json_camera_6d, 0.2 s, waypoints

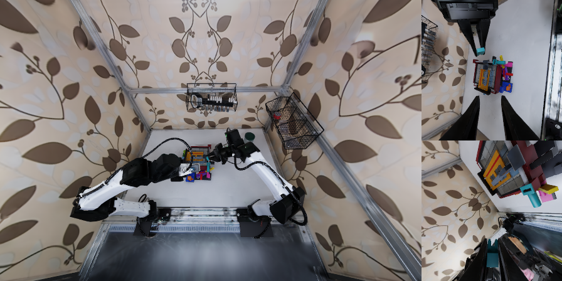R -9 90 702, -82 27 50, 40 90 16, 17. L -113 128 622, 47 2 88, 13 99 -9, 34. Camera 896, -2 -64 -77
{"right": {"position": [-0.009, 0.090, 0.702], "rotation": [0.412, -0.331, 0.849, 0.398, 0.903, 0.159], "gripper": 0.017}, "left": {"position": [-0.113, 0.128, 0.622], "rotation": [0.873, -0.160, -0.461, 0.132, 0.987, -0.091], "gripper": 0.034}}

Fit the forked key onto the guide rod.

{"right": {"position": [-0.039, 0.085, 0.663], "rotation": [0.350, -0.123, 0.929, 0.322, 0.947, 0.004], "gripper": 0.000}, "left": {"position": [-0.076, 0.098, 0.602], "rotation": [0.760, -0.245, -0.602, 0.317, 0.948, 0.015], "gripper": 0.035}}
